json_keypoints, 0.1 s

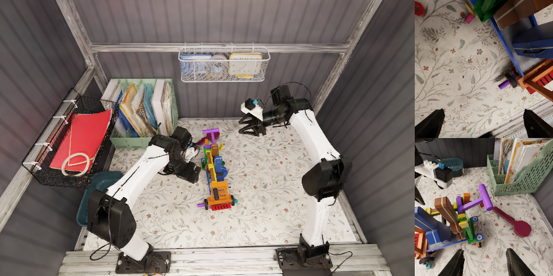R 437 -89 288, 11 85 -51, 99 -13 -1, 46. L 279 144 170, 7 -20 -98, -46 -87 15, 88. Camera -107 67 894, 63 -1 -78, -2 -100 0
{"right": {"points": [423.8, -191.1, 349.0, 404.4, -84.2, 288.1, 469.9, -93.0, 287.7]}, "left": {"points": [270.2, 168.3, 287.1, 253.9, 96.6, 177.9, 303.8, 191.2, 161.9]}}

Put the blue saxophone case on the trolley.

{"right": {"points": [424.0, -191.0, 349.3, 404.6, -84.2, 288.4, 470.1, -93.0, 288.0]}, "left": {"points": [277.1, 155.0, 314.1, 288.5, 92.7, 198.6, 322.4, 195.8, 197.4]}}
